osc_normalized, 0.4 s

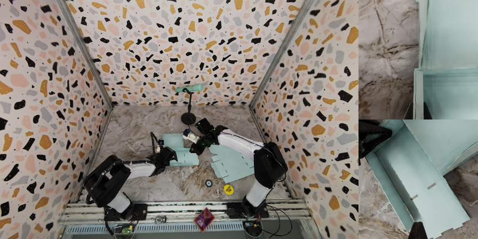R 285 -33 101, 3 50 -86, 81 -52 -27, 0. L 288 148 25, 66 5 -75, 3 -100 -4, 6. Camera -129 63 868, 65 -3 -76, -2 -100 2

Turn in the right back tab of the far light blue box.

[0.147, -0.027, -0.008, -0.085, 0.153, -0.367, 1.00, 0.000, 0.000, 0.000, 0.000, 0.000, 0.000, 0.98]
